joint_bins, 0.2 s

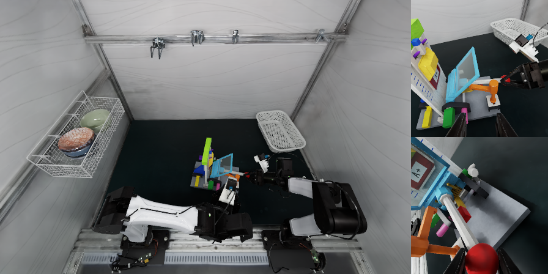R joints -1 83 24 6 -58 -2, 268 -167 82, 34 85 -41, 53 -53 -66, 31. L joints -92 88 64 -29 -65 -48, 141 -48 218, 90 -28 -34, -31 -95 -6, 33. Camera -134 37 862, 65 1 -76, 0 -100 -1

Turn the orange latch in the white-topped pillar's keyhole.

128 129 129 128 128 127 68 128 128 128 127 128 127 90
